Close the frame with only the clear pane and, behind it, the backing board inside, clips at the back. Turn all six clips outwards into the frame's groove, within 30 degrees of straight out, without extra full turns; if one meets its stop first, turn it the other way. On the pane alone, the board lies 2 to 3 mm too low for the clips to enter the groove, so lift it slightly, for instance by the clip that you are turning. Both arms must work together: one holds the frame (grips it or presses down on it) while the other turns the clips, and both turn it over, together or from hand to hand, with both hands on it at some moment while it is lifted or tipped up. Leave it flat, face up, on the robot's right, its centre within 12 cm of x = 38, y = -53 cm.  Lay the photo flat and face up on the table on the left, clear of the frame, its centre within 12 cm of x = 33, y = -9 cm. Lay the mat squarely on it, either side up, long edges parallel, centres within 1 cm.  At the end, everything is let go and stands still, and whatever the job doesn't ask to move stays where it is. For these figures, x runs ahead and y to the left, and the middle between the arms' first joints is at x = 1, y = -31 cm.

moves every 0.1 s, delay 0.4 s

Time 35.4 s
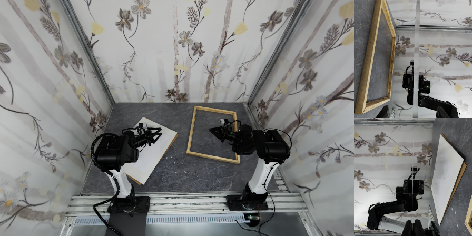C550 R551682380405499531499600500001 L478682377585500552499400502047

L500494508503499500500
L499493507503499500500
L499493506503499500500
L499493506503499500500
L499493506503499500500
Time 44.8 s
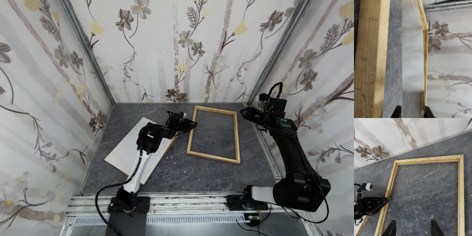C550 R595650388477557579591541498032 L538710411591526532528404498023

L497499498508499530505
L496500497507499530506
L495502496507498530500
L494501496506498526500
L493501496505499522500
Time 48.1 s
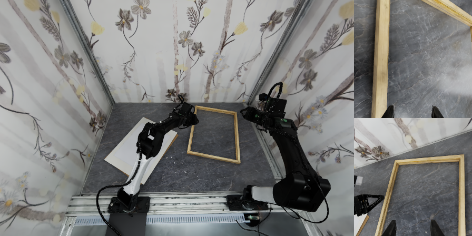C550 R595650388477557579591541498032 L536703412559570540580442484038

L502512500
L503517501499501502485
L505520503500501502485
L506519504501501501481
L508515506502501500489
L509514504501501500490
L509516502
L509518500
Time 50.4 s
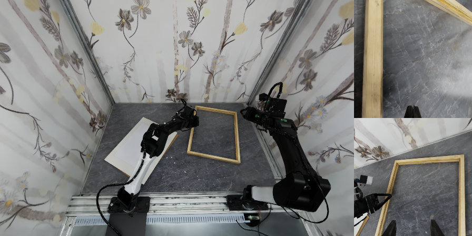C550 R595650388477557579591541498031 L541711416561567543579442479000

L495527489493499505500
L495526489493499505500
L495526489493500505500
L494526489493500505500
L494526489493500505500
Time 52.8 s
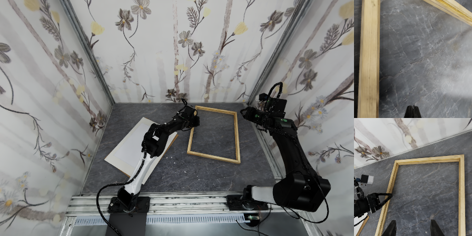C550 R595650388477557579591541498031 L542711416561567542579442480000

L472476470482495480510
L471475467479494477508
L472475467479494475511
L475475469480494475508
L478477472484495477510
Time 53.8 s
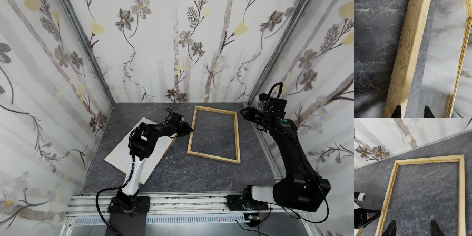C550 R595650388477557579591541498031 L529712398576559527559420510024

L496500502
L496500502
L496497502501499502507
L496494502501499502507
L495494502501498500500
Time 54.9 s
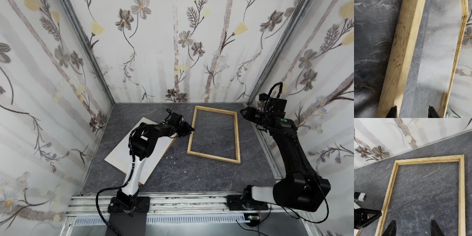C550 R595650388477557579591541498031 L530711397579556526555417511031

L497490500500498485500
L498492499500500488500
L498493500500500491500
L498494501500500494500
L497495501501500496500
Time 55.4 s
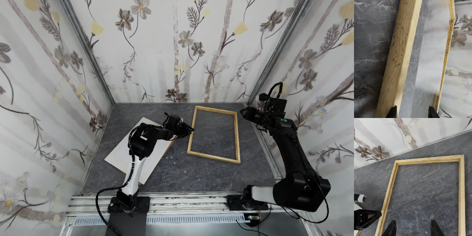C550 R595650388477557579591541498031 L529711397584545530544411511031

L497495501501500497500
L497495501501501497500
L497495501
L497495501
L497495501
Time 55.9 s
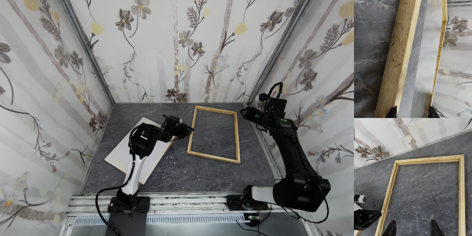C550 R595650388477557579591541498031 L529710397587539530538408512031

L498495500
L499496499
L499496499
L500496500
L500496500
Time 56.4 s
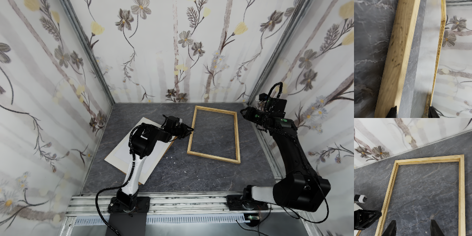C550 R595650388477557579591541498031 L529710397587538530537408511031

L500496500
L500496500
L500496501
L501496501
L501496501
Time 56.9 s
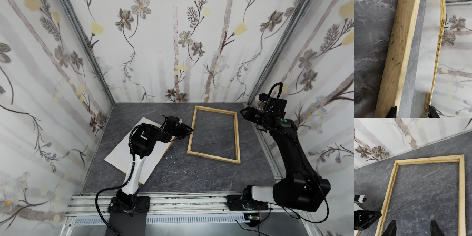C550 R595650388477557579591541498031 L529710397588538530536407511031

L501496501
L501496501
L502495501
L503495500
L505495500
L507495500
L508495501
L511495500
L513495500
L515495500
L516495500
L516495500
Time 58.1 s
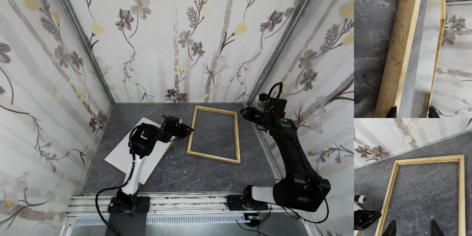C550 R595650388477557579591541498031 L529710397588538529536407512031

L514495501
L512495502
L510495503
L509495503
L509495504
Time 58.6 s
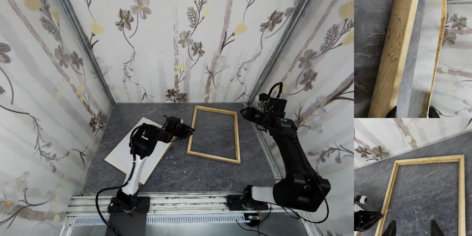C550 R595650388477557579591541498031 L531710396588538529536408513031

L508495503
L504495504
L500494505
L499494505
L499494505
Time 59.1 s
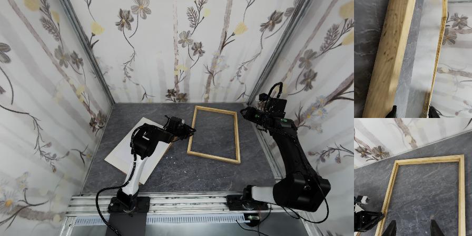C550 R595650388477557579591541498031 L534711395588539529537408513031

L499494505
L500494504
L501494503
L501495502
L501495501
L501495500
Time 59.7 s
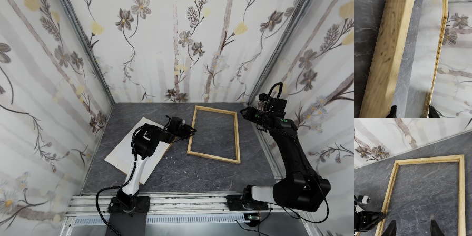C550 R595650388477557579591541498031 L534711396587539529537408513031

L501496500
L501496500
L501496500
L501496500
L501496500
L500497500
L500498500
L500498499
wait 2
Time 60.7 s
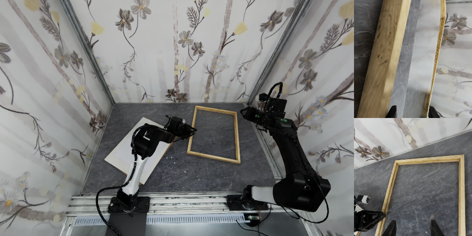C550 R595650388477557579591541498031 L534710396588538530536408512031

L501493499
L501487500500500499500
L501484499501500497496
L501482499503500495500
L501479499504500492491
L500479498505501491493
L499480498505501490490
L499481498506501489493
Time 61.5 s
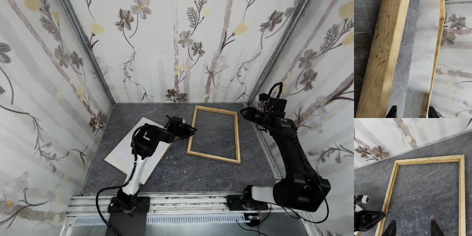C550 R595650388477557579591541498031 L535710396588537530536407511030

L499485498505500490490
L499490498504500492493
L498497499502500494494
L497503499500500496500
L497508499499500498494
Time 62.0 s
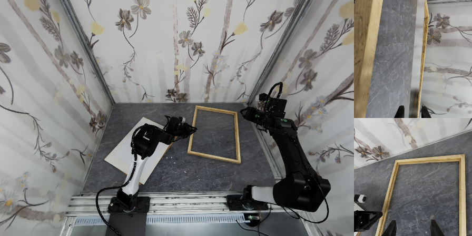C550 R595650388477557579591541498031 L535704396591526531526403505015

L496510499
L496509499
L497506499
L497502499
L497498499
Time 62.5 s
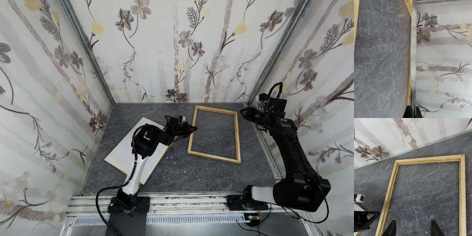C550 R595650388477557579591541498031 L536701396593518532519402500002

L497494499
L497490499
L496486499498499501500
L496483500
L495480500498500501500
L495478500497500501500
L496480501
L497482501
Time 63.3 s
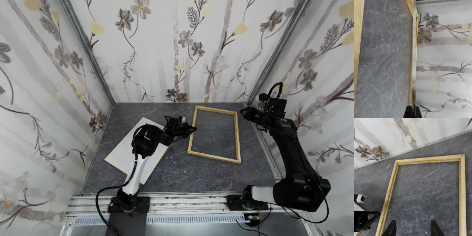C550 R595650388477557579591541498031 L535702396593519532520402500001

L498484501
L498484501
L498484501
L498484501
L498485501
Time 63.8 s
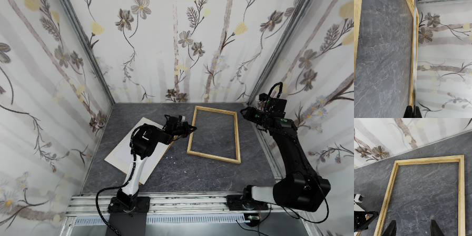C550 R595650388477557579591541498031 L535700396593521531522402501001

L499488501
L500491501
L501493501
L501494501
L501494501
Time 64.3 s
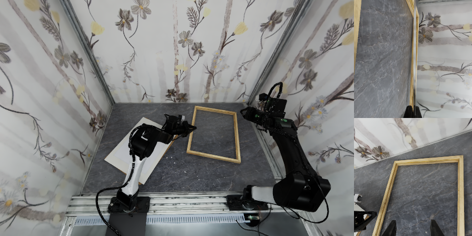C550 R595650388477557579591541498031 L534698396592523531523403503001

L501494501
L501494501
L501495501
L501495501
L501495501
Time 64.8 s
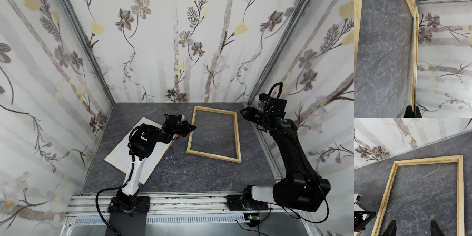C550 R595650388477557579591541498031 L534698396592523531522403504001

L501495501
L501496501
L501496501
L501497500
hold
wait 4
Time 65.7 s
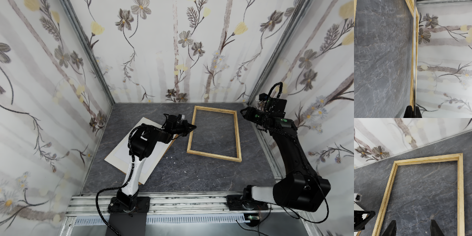C550 R595650388477557579591541498031 L534697396593521531521402503001

R502507501496501499495 L500502499
R505515501491501498500 L500503500
R511534502479503495493 L500506499
R517551503469503492495 L500509500501500500500
R521566502460503489493 L500512500
R522575496454501487495 L500516499
R522576490451498485492 L499520499
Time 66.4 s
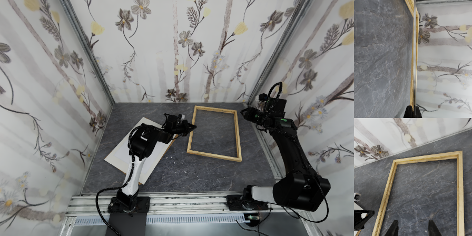C550 R596652389477560577591541496026 L534696397593521531521402503001

R523575486450496485494 L499524499499500502500
R520571481454494486493 L499528498
R518567478458493488500 L499529499
R511556475469494491500 L499529499
R506546478479495494500 L498529499
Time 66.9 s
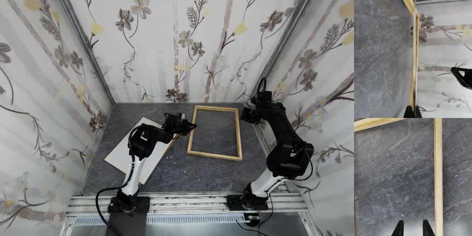C550 R603675395488590542595523478015 L534695397593518532519402500001

R503537481487496496500 L498528499
R501537484490497498500 L498528499
R500534487491497498492 L498525499
R500530489492498499492 L498518499
R500523489492498499500 L498512499
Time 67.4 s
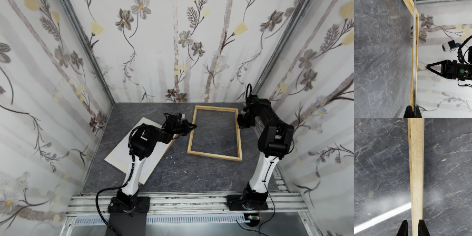C550 R609697394498600509597504477008 L534695397593518531519402500001

R499518488492498499500 L498508499
R499515487492498499500 L498506499
R499515485491498499500 L498506499
R498515484490498499500 L499505500
R498514484490498499500 L499504500
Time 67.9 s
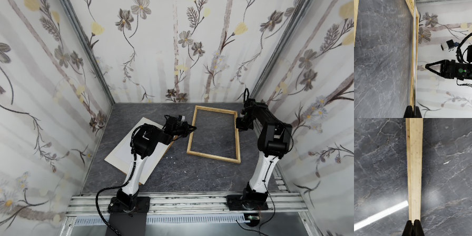C550 R609704393499600508597503477000 L534700397593519531520402499001

R498513484491498500500 L499503500
R499509487493498500500 L500502500
R500503492496499500500 L500502500
R500500497
hold
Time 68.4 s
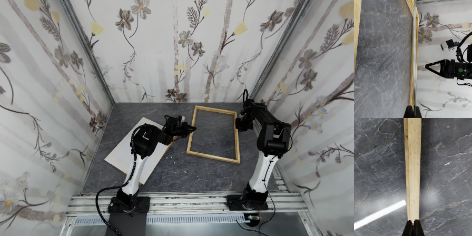C550 R609706393499600505598502478000 L534701396593520531521402499001

hold
hold
hold
hold
hold
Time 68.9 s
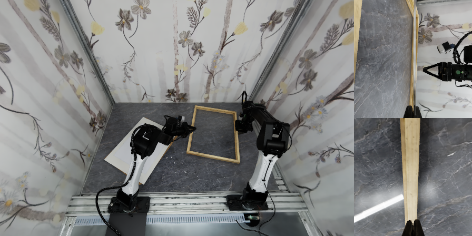C550 R609708390500600500598501479000 L534701397593520532521402500001

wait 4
R500502502
R501505503
R501511504
R501514504
R501513504
R501512502
R500512500
R500509499
R500511498
R500511498
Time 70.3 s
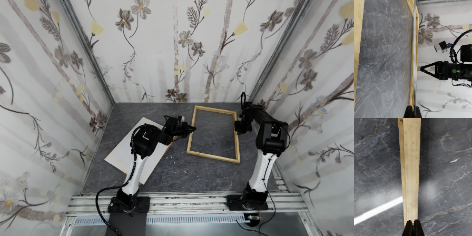C550 R609711391500600500598501479000 L534701397593520532521402500001

R500511497
R500510497
R500509498
R500508498
R500507498
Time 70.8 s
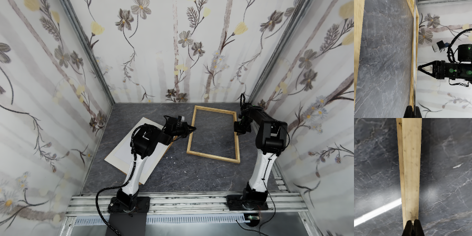C550 R609714392500600501598501479000 L534701397593520532521402500001

R500506497
R500506497
R500506497
R500506497
R500505497
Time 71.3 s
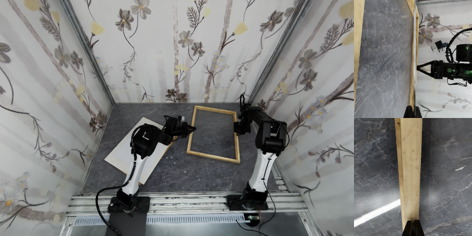C550 R609715392500600501598501479000 L534701397593520532521402500001

R500504497
R500504497
R500504497
R500504497
R500504497
R500504497
R500504497
R499504497
R500504497
R500507498
R500510499
R500509499 L499499500
R500509499
R500509499 L498498500
R500509499 L498497500
R500509499 L497495501
R500509499 L496494501498500500500
R500509499 L495493501
R500509499 L494491501
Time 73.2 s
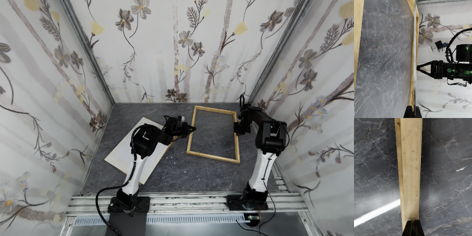C550 R609715392500600501598501479000 L534702397593521532522402501001

R500509499 L493490501
R500509499 L492488502
R500509499 L490486502
R500509499 L489485502
R500509499 L492487502
R500509499 L495488501505500502500
R500509499 L496489500506500502500
R500509499 L496490500506500502500
R500509499 L496491501506500502500
R500509499 L496491501507500502500
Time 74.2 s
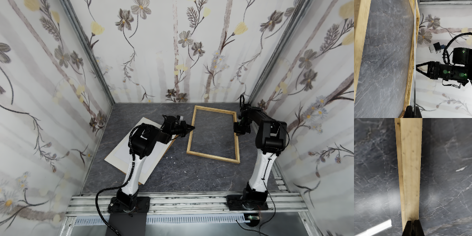C550 R609715392500600501598501479000 L532700397593521531520402508001

R500509499 L496491501507500502500
R500509499 L496492501507500502500
R500509499 L497492501506500501500
R500509499 L498494500506500501500
R500509499 L499495500505501500500
